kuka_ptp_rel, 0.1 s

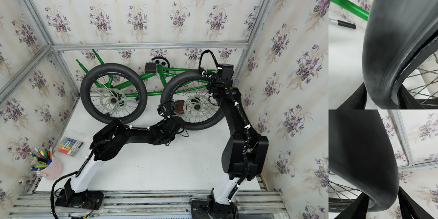R joints 0 100 94 -19 7 -60, 525 -308 332, 91 -9 -40, 31 -49 81, 58. L joints -55 134 92 11 -48 -58, 447 -87 107, 94 0 -34, 19 -84 51, 56. Camera -156 -99 840, 67 5 -74, 8 -100 0

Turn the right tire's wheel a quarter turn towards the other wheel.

R: PTP_REL {A1 -0.01, A2 0.03, A3 0.03, A4 -0.01, A5 0.13, A6 0.25}
R: GRIP(17.6)
L: PTP_REL {A1 0.01, A2 -0.20, A3 -0.21, A4 -0.05, A5 0.16, A6 0.12}
L: GRIP(15.5)
